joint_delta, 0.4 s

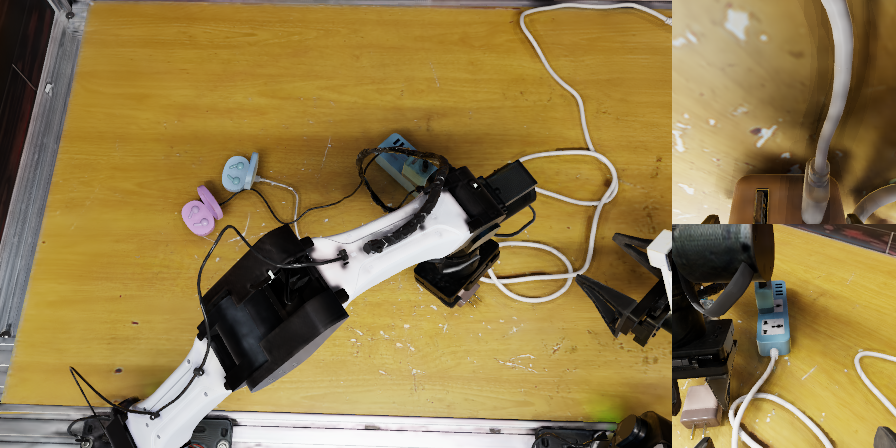R joints -30 46 23 -27 -65 -47, 228 -257 158, 67 66 -34, 70 -71 -1, 73. L joints -56 134 108 -59 18 -103, 224 -107 24, -21 -22 -95, 73 -68 -1, 56. Camera 49 59 793, 33 2 -95, 3 -100 -1

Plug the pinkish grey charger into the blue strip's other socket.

R500500500500500500499 L500498500500500500491
